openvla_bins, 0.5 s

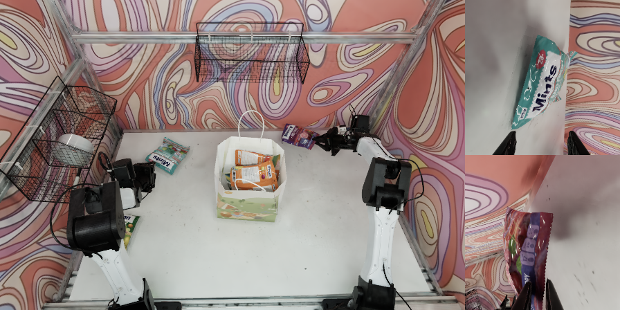R 349 -61 1096, -66 -10 74, 34 84 42, 11. L -305 55 1002, 16 -34 93, 8 -93 -35, 43. Camera 880, 0 -64 -77

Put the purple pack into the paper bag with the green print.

128 126 126 128 128 128 24 128 128 128 128 128 128 119
